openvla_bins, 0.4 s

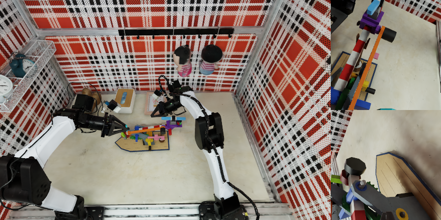R -65 29 931, -83 45 32, 41 11 91, 0. L -182 78 769, 89 22 40, 26 49 -83, 19. Camera 879, -1 -64 -77

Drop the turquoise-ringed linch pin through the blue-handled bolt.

128 128 128 128 128 128 0 132 121 143 142 133 135 0
